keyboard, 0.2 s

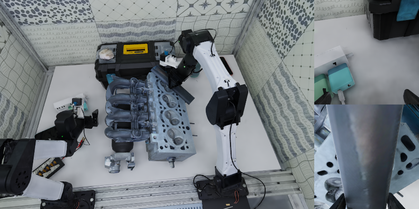R 67 649 513, -37 93 -4, 58 27 77, 50. L -341 760 440, 4 43 90, 100 5 -7, 88. Camera 826, -1 85 53, 100 1 0

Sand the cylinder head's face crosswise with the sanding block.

R> f1 x43
